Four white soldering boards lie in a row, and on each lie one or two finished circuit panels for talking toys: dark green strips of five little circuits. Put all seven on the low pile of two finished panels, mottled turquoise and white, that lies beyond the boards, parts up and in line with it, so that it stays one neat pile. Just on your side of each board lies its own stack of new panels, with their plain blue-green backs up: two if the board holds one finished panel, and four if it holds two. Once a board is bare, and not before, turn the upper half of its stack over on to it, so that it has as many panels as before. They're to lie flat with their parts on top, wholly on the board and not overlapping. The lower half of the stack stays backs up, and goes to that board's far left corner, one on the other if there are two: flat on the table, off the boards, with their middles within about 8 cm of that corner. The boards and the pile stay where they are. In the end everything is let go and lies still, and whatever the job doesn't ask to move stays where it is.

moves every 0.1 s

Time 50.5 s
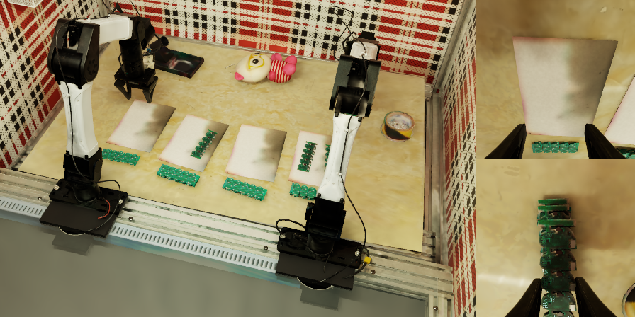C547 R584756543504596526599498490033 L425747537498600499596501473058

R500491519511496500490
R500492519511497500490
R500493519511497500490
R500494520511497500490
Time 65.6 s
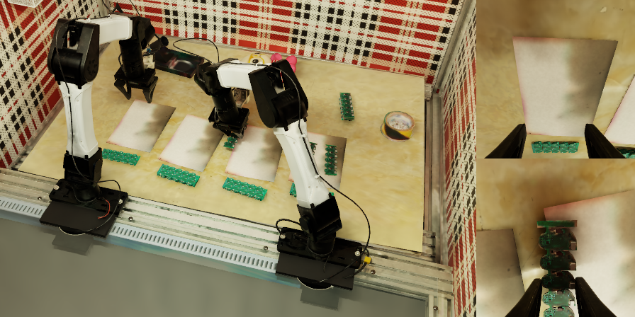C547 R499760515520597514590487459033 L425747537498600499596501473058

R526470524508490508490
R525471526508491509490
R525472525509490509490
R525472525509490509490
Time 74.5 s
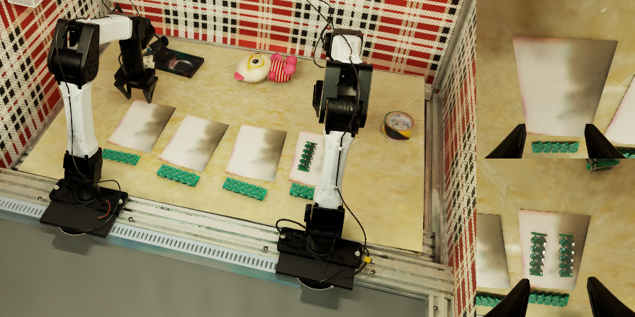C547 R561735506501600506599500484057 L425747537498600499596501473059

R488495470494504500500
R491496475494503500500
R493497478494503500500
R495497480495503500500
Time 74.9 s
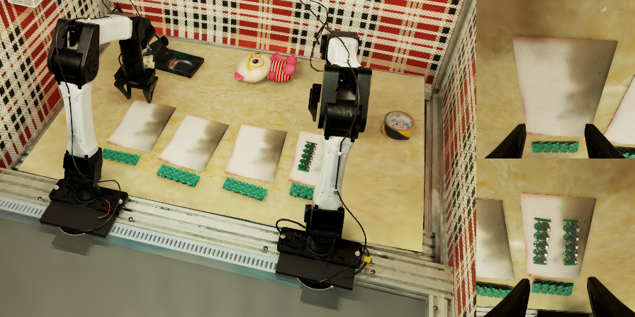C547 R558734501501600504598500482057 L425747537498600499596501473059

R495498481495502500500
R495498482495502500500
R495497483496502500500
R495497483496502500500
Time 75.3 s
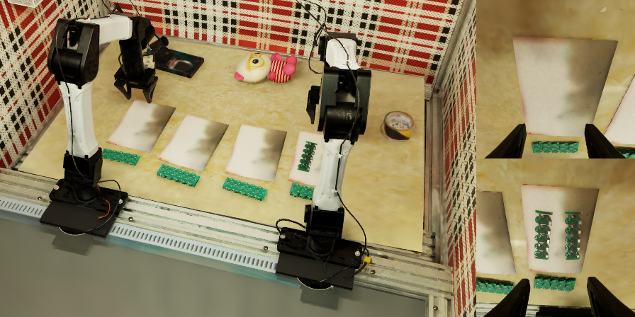C547 R557734498501600502598500481057 L425747537498600499596501473059

R496498484496501500500
R498498487496501500500
R499499490496501500500
R499500491496501500500
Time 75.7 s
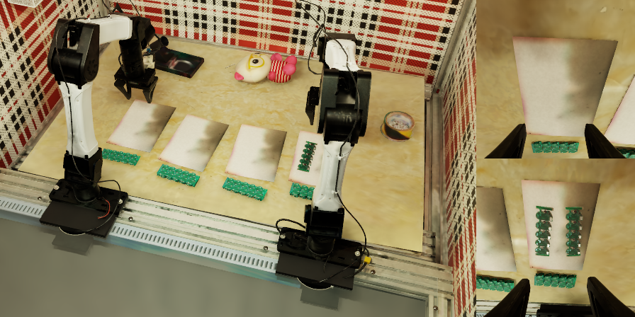C547 R556733497501600502598500481057 L425747537498600499596501473059

R500500491496501500500
R500500491496501500500
R500500493497501500500
R500500495
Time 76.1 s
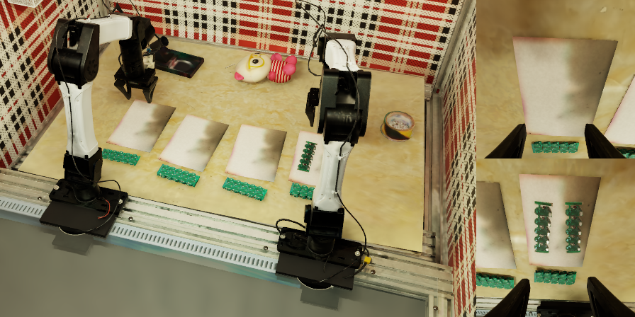C547 R556733495501600500598499480057 L425747537498600499596501473059

R500500497
hold
hold
hold
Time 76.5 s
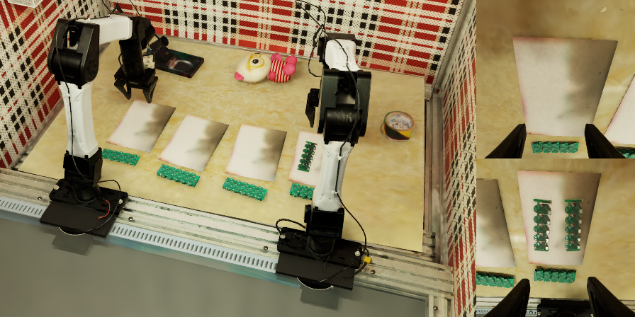C547 R556733494501600499598499480057 L425747537498600499596501473059

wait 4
R503499499503499499500
R507498498506499499500
R511511498510498498500
R514525500513497498500
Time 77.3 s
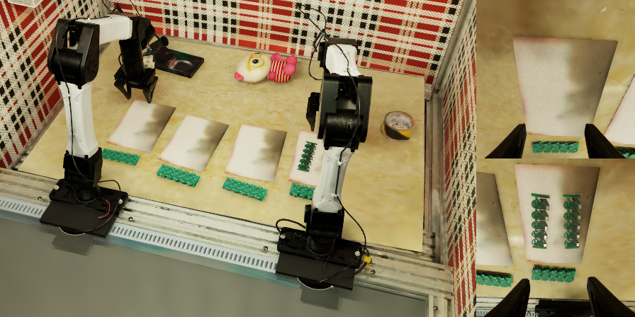C547 R556735490501600502598499480057 L425747537498600499596501473059

R516533503513497498500
R516533510514497498500
R513527516515497498500
R511521518515497498500
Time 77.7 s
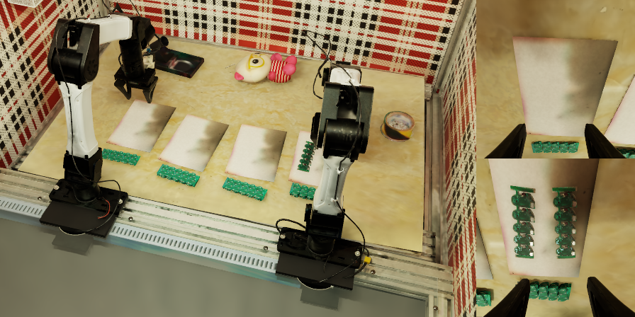C547 R560747487503600508598499481057 L425747537498600499596501473059

R510516517514497498500
R509512517512497498500
R508509515510497498500
R506507514509498499500
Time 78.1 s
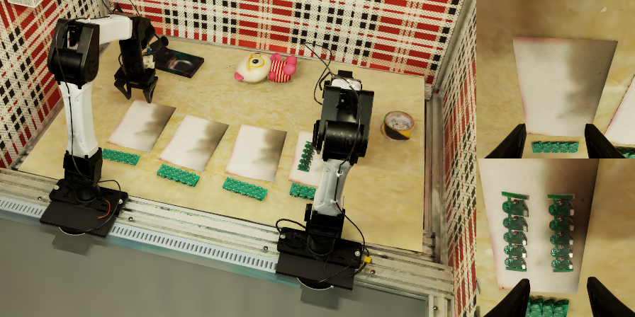C547 R562752488504599515598498483057 L425747537498600499596501473059

R506507512508498499500
R506507511508498499500
R505507510507498500500
R505506510507498500500
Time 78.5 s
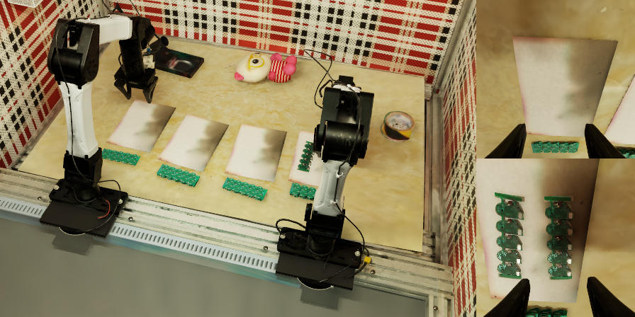C547 R563754488505598518599498483057 L425747537498600499596501473059

R504502511506499500500
R502500511506499500500
R502498511505499501500
R501498509504499501500
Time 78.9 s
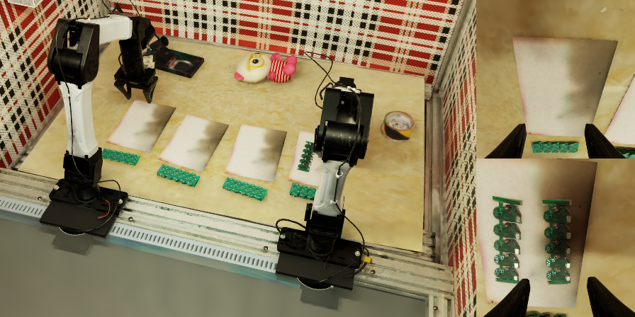C547 R563755488506598520599498483057 L425747537498600499596501473059

R501499508504499501500
R501499508504499501500
R501499507503499501500
R500499504
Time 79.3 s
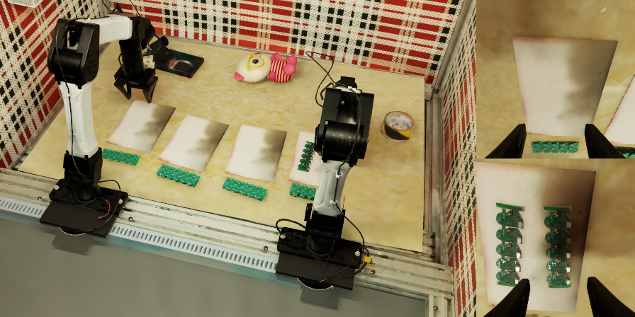C547 R563755490505597523599499484057 L425747537498600499596501473059

hold
hold
hold
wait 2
R502508506
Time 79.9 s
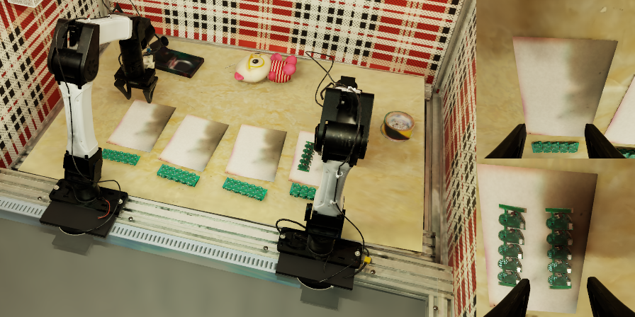C547 R563755490505597524599499484057 L425747537498600499596501473059

R504514510500502500500
R505519513
R503519510
R502516508
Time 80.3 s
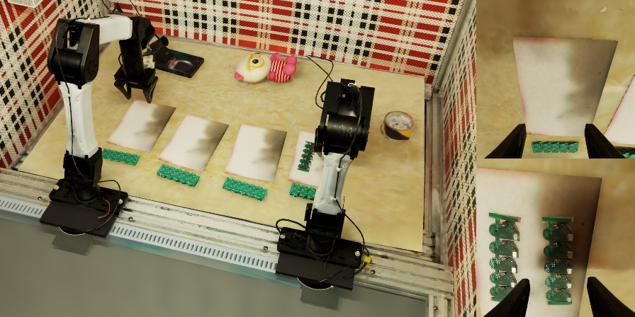C547 R564759493505597524599499484057 L425747537498600499596501473059

R502514505
R501514502
R500513500
R500512499
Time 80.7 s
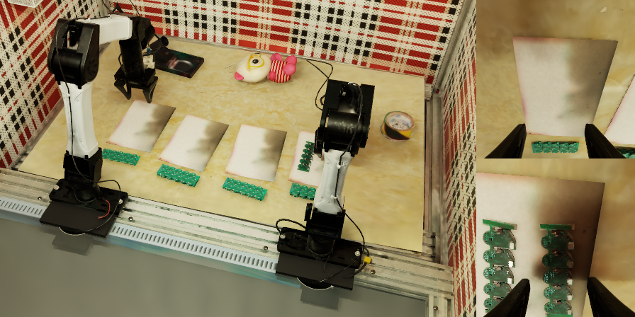C547 R565762494505597525599499484057 L425747537498600499596501473059

R500513499
R500514498
R500512497
R500509497
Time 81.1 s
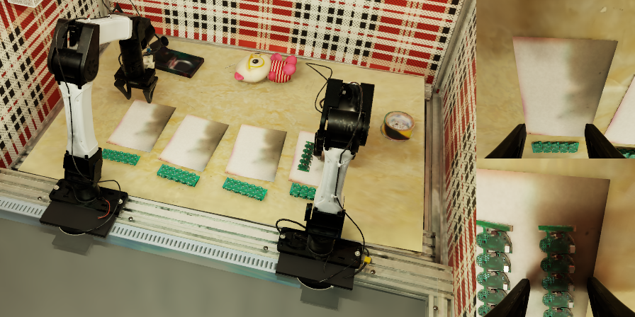C547 R565764495505597525599499484057 L425747537498600499596501473059

R500506498
R499506498
R499506497
R499505497
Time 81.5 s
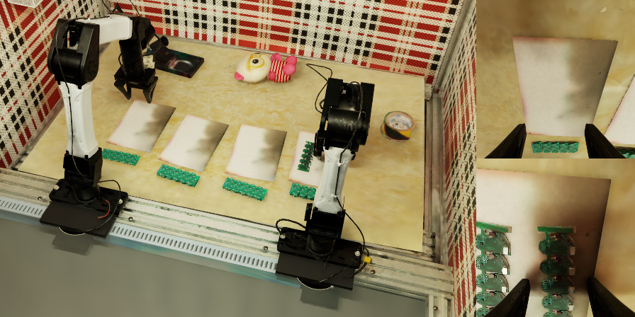C547 R565765495505597525599499484057 L425747537498600499596501473059

R499504497
R500503498
R500503498
R500503498
R500503498
R500503498
R500503498
R500503498
R500503498
R500503498
R500503498
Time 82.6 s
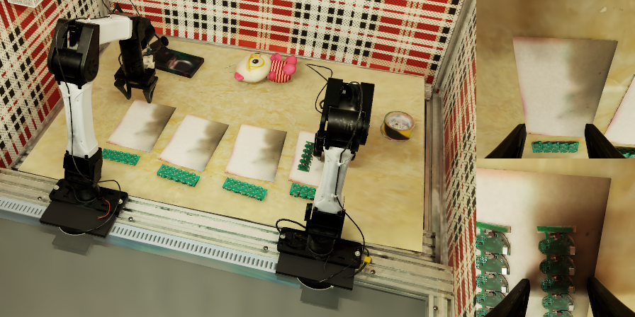C547 R565765495505597525599499483057 L425747537498600499596501473059

R500502499499501500489 L502494497500506499500
R500501499499501500489 L505487493500512499500
R500501499499501500487 L510486483500519500500
R500498498498500500493 L515485474501523499500
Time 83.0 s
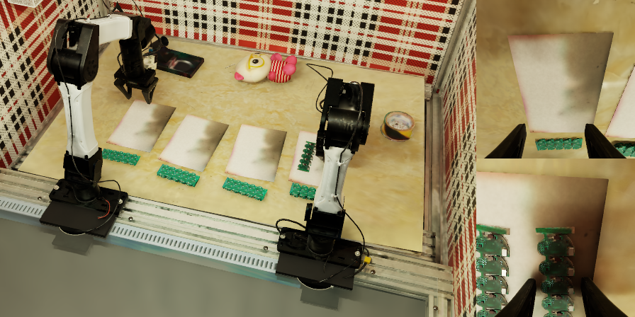C547 R565765495505597525598499482043 L426746536498600499593501464059

R500495497498500500491 L519488468501527499500
R500495497498500500494 L517495464500527500500
R499495497499499500491 L516500465499527500500
R499495498499498500494 L516503466499527500500
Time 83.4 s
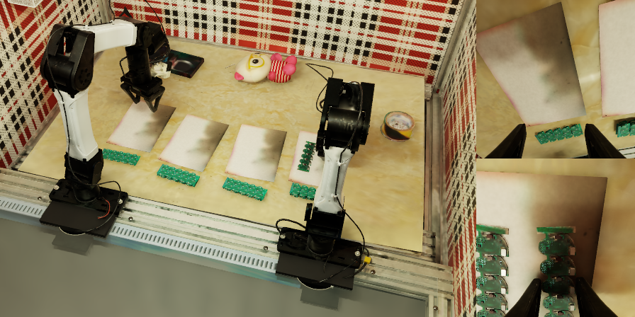C547 R565765495505597525598499481034 L432744525498600499580501440059

R499495498499499500491 L517502468500527500500
R499495498499499500492 L518502470501527499500
R499495498499499500492 L518502472501527499500
R499495498 L517503472501527499500
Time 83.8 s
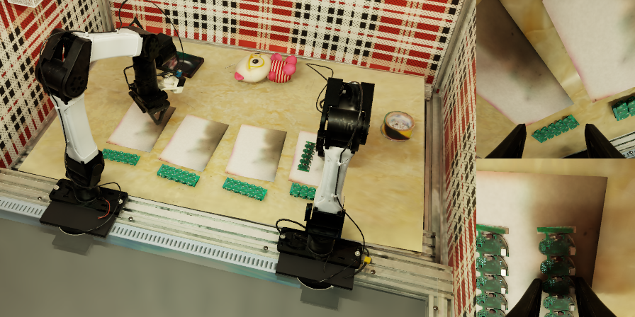C547 R565765495505597524598499481033 L438745515498600498561500421059

R501483503500498499490 L518504472501527499500
R503471508 L518504471502526499500
R507465521501497499490 L516504475502524498500
R511463534503497499490 L514503479502521498500
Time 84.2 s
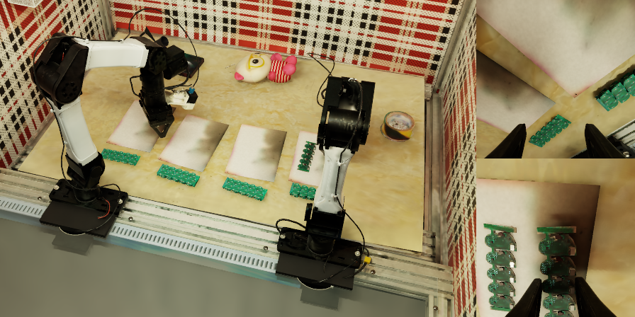C547 R565758497505597522598499482033 L443746505497600499538500407059

R514468539503496499490 L512503482502519499500
R515480538501497500490 L512504482501518499500
R515487536499497500490 L512504481501518499500
R514488538500496500490 L511504481501517499500
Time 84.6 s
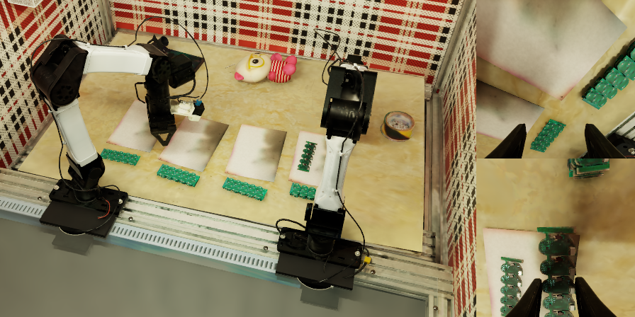C547 R570752510505597522599498484033 L447748499497600499520500402059

R514488541501496500490 L512504481501518498500
R515488542502496501490 L512504481501518498500
R515489542501496501490 L512504481501518498500
R515490542501496501490 L512504481501518499500
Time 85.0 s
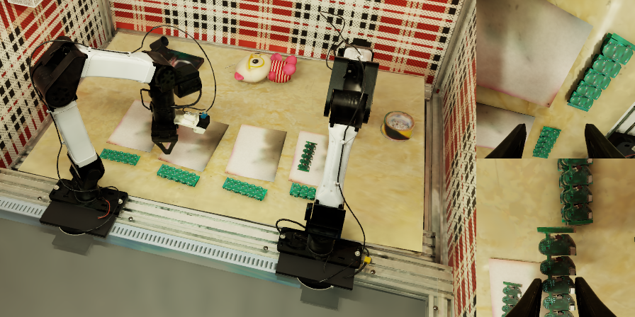C547 R575748524505597523599498487033 L450749493497600499502499400059

R515491542501496501490 L512504480501518499500
R514493541501496501490 L512504481501517499500
R515495541501496501490 L512506480501517499500
R514497538500497501490 L511506481501517499500
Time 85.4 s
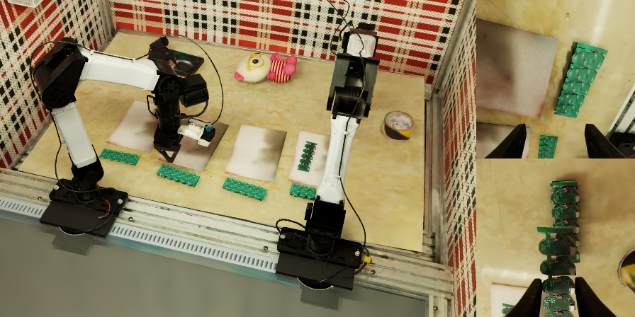C547 R580746538504597524599498489033 L455750486498600500484500401059

R512499533500497501490 L510507483501516499500
R508500523 L507506488501512499500
R506505516499497501490 L507508489500512500500
R506507513 L507510489500512500500
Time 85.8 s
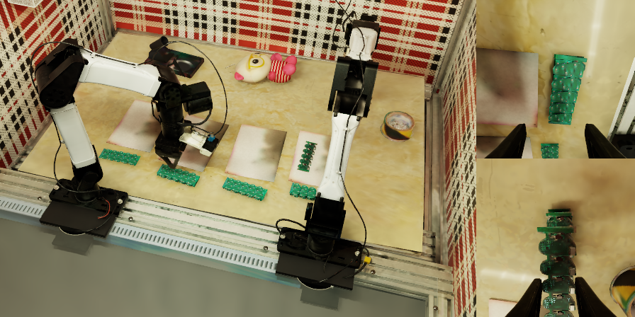C547 R582746546504597523600498491033 L457751482499600501471501404059

R506509514 L507511488500513500500
R505508511 L504510491500510501500
R504509507 L502507495500506501500
R503508505 L501506498500503501500
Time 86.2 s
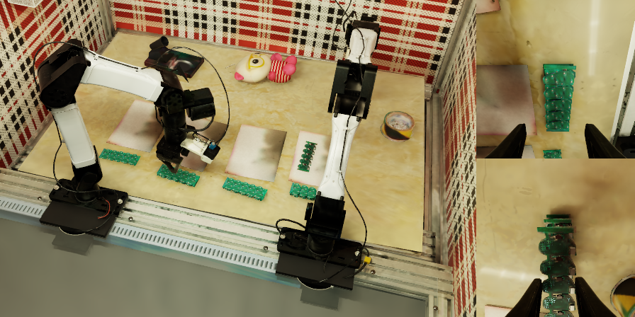C547 R583749548503598522600499492033 L459752480500600501463501407059

R503509505 L500505499
R503509505 L500505499
R503509506503499501490 L499505498
R504506509505499500490 L499504499
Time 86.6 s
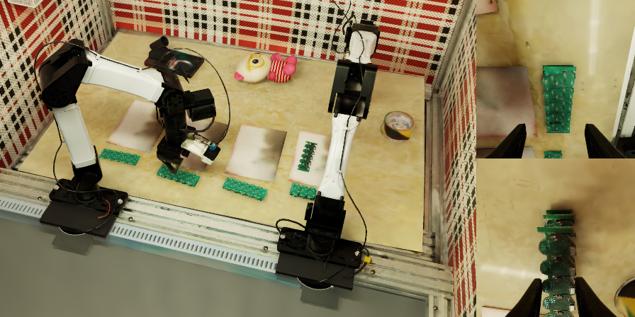C547 R583752547502598519600499492033 L459753480499600501462500407059

R504506510505499500490 L499503499
R504503509505499500490
R504498510506499499490
R504497510505499499490
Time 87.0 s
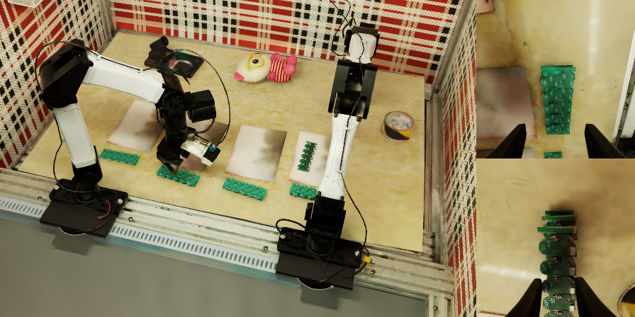C547 R583754547502598519600499492033 L459754480499600501462500408059

R504496509505499500490
R504494509505499499490
R504494509505499499490
R504494509505499499490
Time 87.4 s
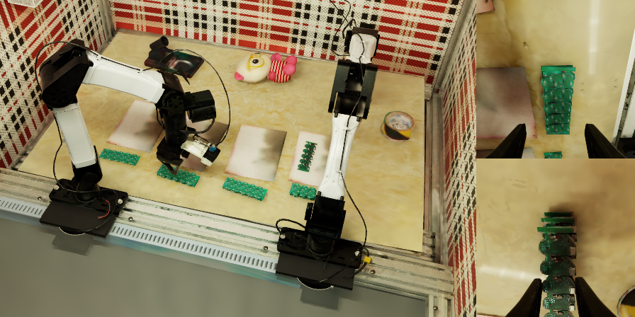C547 R583754548502598521600499492033 L459754480499600501462500408059

R503495507504499500490
R501496505
R500496503
R500497502
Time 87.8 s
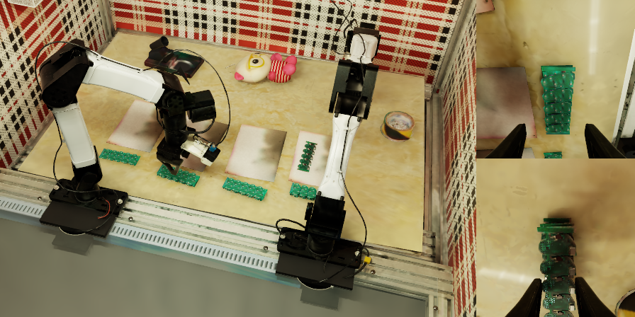C547 R584754549502597523600500493033 L459754480499600501462500408059

R500497501
R500497501
R500497500
hold
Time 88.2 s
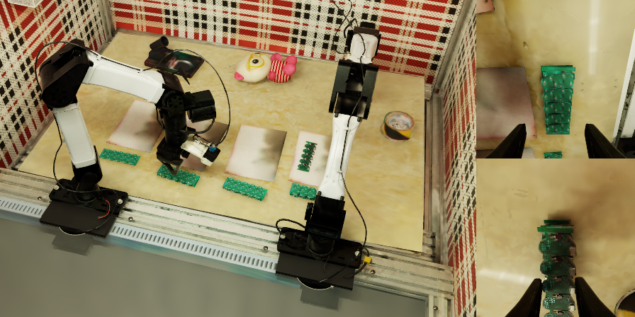C547 R584754549502597524600500493033 L459754480499600501462500408059

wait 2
R499507499 L503510497
R499515500 L506520495500499500500
R499517499 L506526496
R499514499 L507525499501497498500
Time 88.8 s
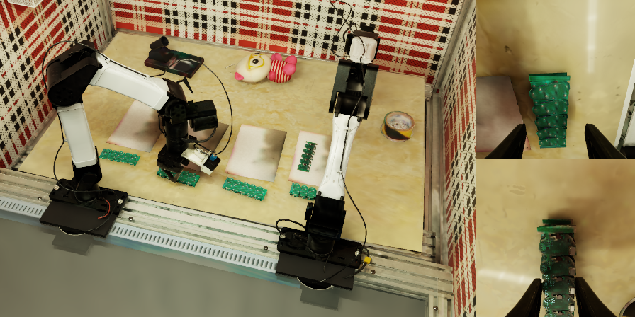C547 R584757549502597523600500493033 L458760478496600500460498408059

R499507500 L508518502501497496500
R500504500 L509513502501498496500
R499504498500501500526 L509507503501498496500
R499504498499501500526 L507503502501499497500
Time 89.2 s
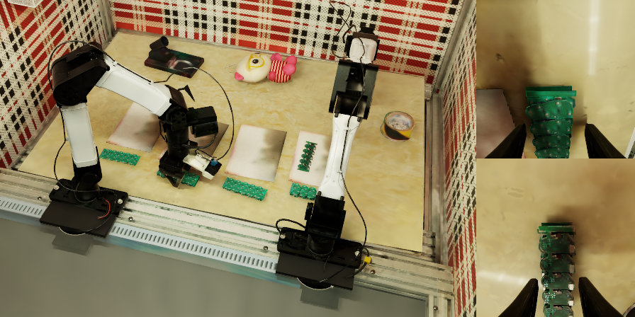C547 R584758550502597524600500493049 L459764478497600500461499408059

R499503497499501500517 L505500502501499498495
R499501498 L504499501500498499495
R499501498 L503499501500498499494
R499499498 L503499501
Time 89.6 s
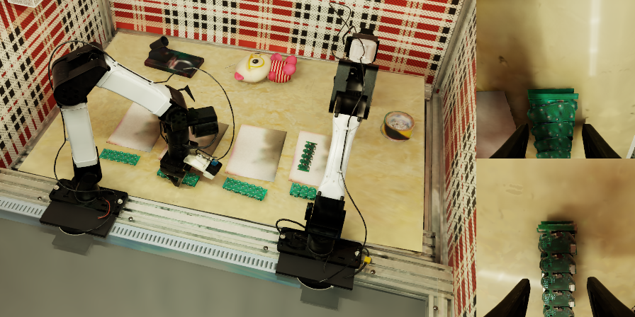C547 R584759549502597523600500493057 L460765478498600501462500408052

R499487499 L503499501
R499475499 L503499501
R494467492500502500500 L502499501500500499494
R490464484500503500500 L502499501500500499494
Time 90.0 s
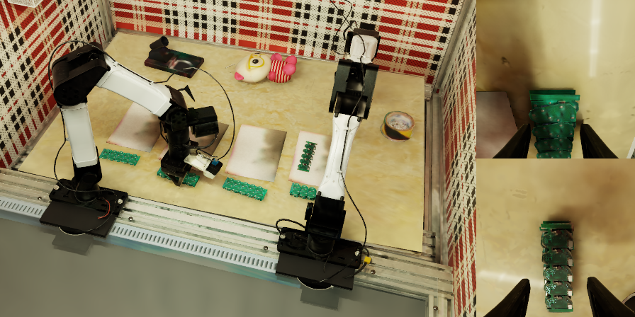C547 R584753549502597525600500492057 L460765478499600501462500407048

R482475470499504500500
R476486463498505500500
R472496463499505499500
R481499481501504498500
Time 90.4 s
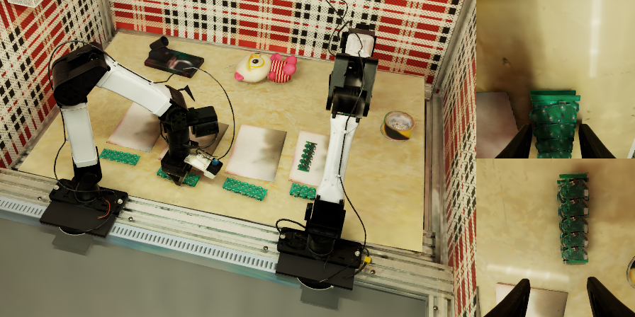C547 R576748535501598521599501488057 L460765478499600501462500407046

R484501484503505498500
R485502482503506498500
R480504471502506498500
R485499483502504498500
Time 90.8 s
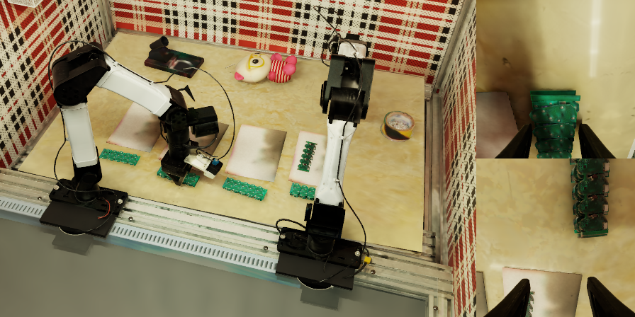C547 R569749526502598521599501484057 L460765478499600501462500407046

R484498485503504498500
R484501482503505498500
R479507469501506498500
R484503479501505498500
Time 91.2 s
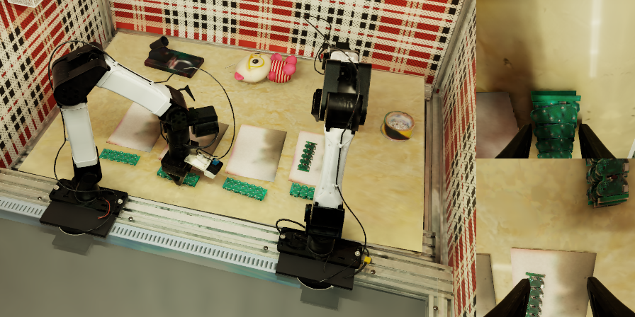C547 R563749517503598521598501481057 L460764478499600501462501407046

R485501483502505498500
R485504481502506498500
R480508470500506498500
R485506478500505498500
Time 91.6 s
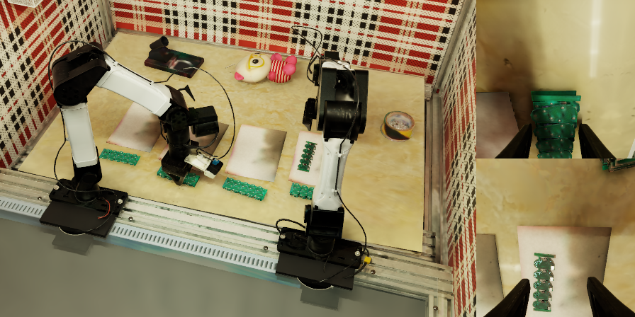C547 R556750508505597522597501477057 L460764478499600501462501407046

R486504482501505498500
R488505483502506498500
R487507479500505498500
R488506481500505498500
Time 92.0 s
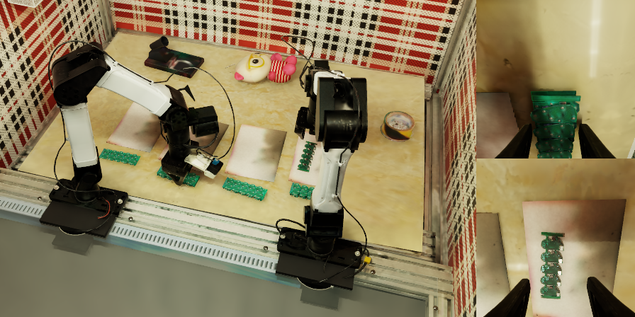C547 R551751501505597523597501474057 L460764478499600501462500407046

R492504488501505498500
R496504493500504498500
R498505494500503498500
R498505495500503497500
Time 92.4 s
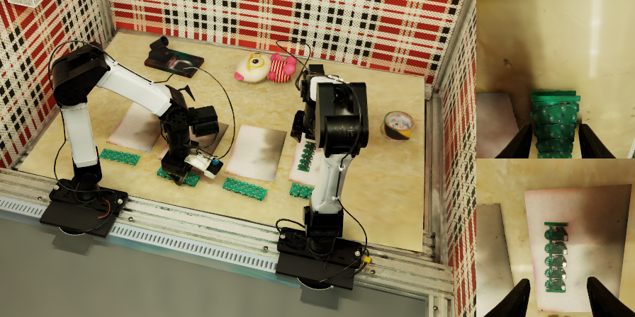C547 R549752498506597523596501471057 L460764478499600501462500407046

R497507493499502497500
R497506494499502498500
R498506495499502498500
R498506494500502498500
